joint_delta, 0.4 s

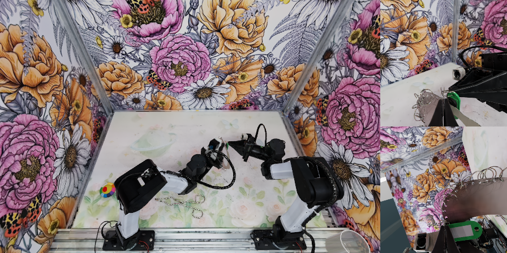R joints 3 100 33 73 -66 116, 347 -128 194, 35 94 3, -31 15 -94, 1. L joints -53 108 48 63 -12 1, 335 -86 195, 75 -66 3, -66 -75 -1, 2. Camera -138 58 886, 65 0 -76, 0 -100 0

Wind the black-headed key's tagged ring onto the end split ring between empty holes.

R521494471515534467499 L495423508300482472498
